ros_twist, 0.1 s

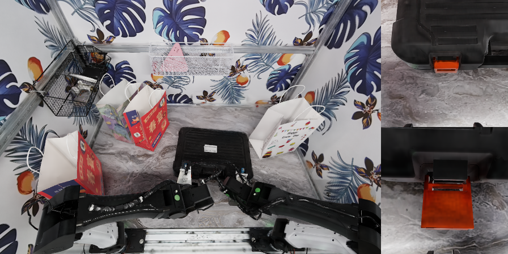R 163 -174 49, 41 -6 -91, -8 -100 3, 15. L 176 51 124, 63 -6 -77, -10 -99 0, 49. Camera -73 44 808, 63 -2 -78, -1 -100 2

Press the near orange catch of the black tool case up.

right_twist: {linear: {x: 0.000, y: 0.000, z: 0.000}, angular: {x: 0.00, y: 0.00, z: 0.00}}
right_gripper: {position: 0.014}
left_twist: {linear: {x: 0.000, y: 0.000, z: 0.000}, angular: {x: 0.00, y: 0.00, z: 0.00}}
left_gripper: {position: 0.050}
